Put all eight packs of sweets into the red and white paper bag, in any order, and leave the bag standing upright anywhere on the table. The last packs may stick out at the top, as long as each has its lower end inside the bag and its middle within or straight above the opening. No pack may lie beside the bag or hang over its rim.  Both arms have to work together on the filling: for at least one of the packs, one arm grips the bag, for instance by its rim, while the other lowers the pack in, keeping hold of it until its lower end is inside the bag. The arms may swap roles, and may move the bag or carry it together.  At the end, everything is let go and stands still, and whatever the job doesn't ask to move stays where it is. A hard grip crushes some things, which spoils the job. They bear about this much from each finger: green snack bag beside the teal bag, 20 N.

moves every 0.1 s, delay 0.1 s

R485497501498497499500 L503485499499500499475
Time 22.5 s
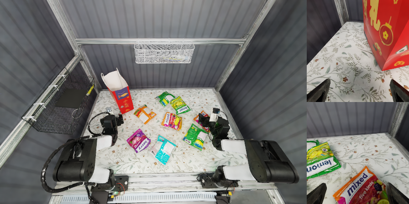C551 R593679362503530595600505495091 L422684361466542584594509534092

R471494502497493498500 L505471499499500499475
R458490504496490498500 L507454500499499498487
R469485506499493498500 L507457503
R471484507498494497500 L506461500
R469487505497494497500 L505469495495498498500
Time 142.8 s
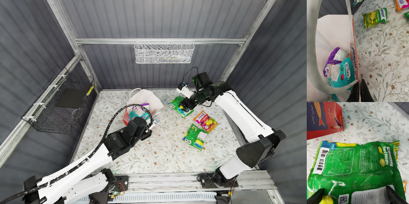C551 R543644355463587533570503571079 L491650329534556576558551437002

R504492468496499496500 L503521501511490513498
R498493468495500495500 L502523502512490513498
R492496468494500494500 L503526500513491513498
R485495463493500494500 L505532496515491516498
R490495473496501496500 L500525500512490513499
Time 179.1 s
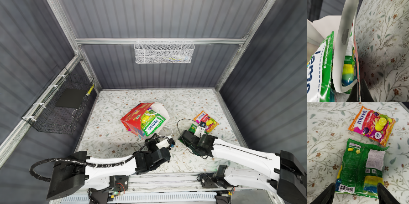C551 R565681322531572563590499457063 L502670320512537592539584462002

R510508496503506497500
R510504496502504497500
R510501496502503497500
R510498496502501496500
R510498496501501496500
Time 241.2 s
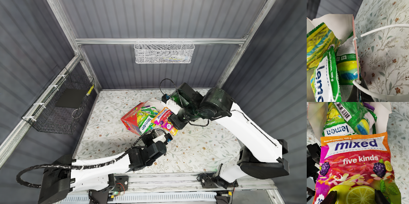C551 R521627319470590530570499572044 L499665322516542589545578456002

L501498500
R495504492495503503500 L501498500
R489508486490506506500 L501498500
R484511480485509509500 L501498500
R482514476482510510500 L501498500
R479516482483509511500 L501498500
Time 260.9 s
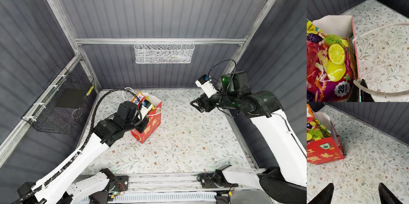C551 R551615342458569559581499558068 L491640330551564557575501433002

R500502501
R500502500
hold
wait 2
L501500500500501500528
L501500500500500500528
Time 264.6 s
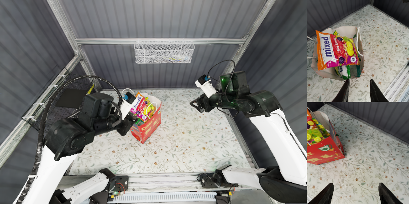C551 R551616342459570559581499558068 L478614316551565557575500434028

hold
hold
hold
hold
hold
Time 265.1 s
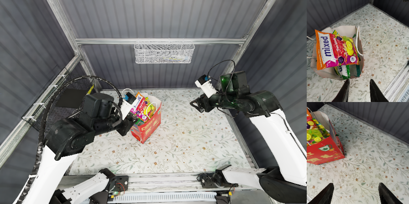C551 R551616342459570559581499558068 L478614316551565557575500433028

hold
hold
hold
hold
hold
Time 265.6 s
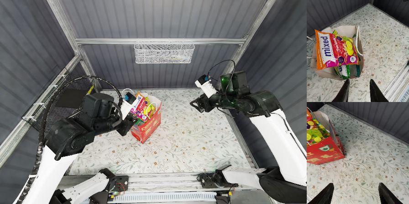C551 R551616342459570559581499558068 L478614316551565557575500433028

hold
hold
hold
hold
hold
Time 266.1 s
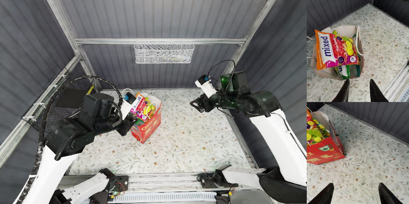C551 R551616342459570559581499558068 L478614316551565557575500433028

done
